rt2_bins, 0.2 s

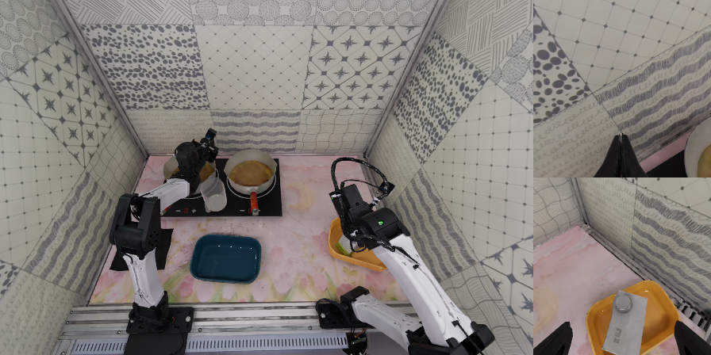R 226 -348 289, 57 -59 -57, -71 -70 1, 93. L 590 175 267, 97 -26 0, -23 -86 -46, 4. Camera -127 -21 890, 63 -2 -78, -2 -100 1

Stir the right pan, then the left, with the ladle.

0 128 128 128 128 128 128 0 124 121 130 126 129 127 255
